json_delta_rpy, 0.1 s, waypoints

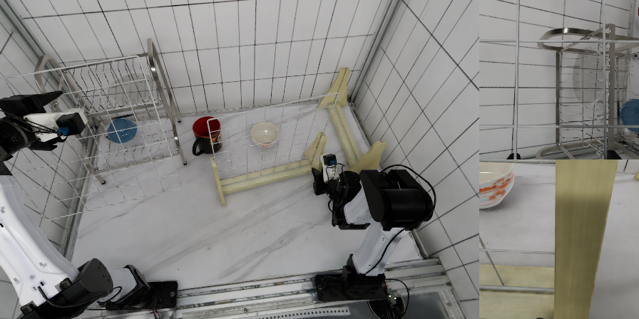R 381 -275 43, 90 23 -36, 25 -97 0, 23. L 303 363 479, 89 -29 -34, -38 -9 -92, 52. Camera -100 0 864, 55 0 -83, -4 -100 -3

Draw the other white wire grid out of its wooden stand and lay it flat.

{"right": {"position": {"x": -0.5, "y": -1.1, "z": -3.0}, "rotation": {"roll": -0.2, "pitch": 1.2, "yaw": -0.7}}, "left": {"position": {"x": 4.6, "y": -7.8, "z": -32.0}, "rotation": {"roll": 0.5, "pitch": 4.3, "yaw": -0.6}, "grip": 0.13}}
